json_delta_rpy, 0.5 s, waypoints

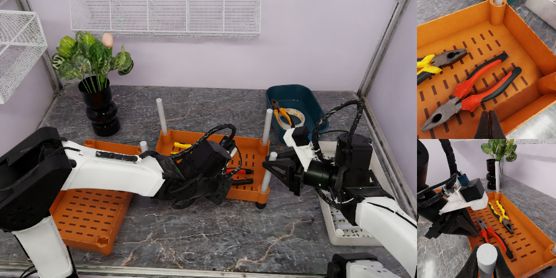R 242 -152 181, 46 87 -19, 88 -48 -5, 14. L 256 -43 89, 58 -42 -70, -60 -80 -1, 0. Camera -249 -4 768, 69 -1 -72, 0 -100 1

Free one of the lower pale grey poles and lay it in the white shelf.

{"right": {"position": {"x": -2.6, "y": 1.1, "z": 30.2}, "rotation": {"roll": -0.6, "pitch": -6.3, "yaw": 2.2}, "grip": 0.00}, "left": {"position": {"x": -12.5, "y": 16.5, "z": -21.7}, "rotation": {"roll": 3.1, "pitch": 2.4, "yaw": -0.3}}}
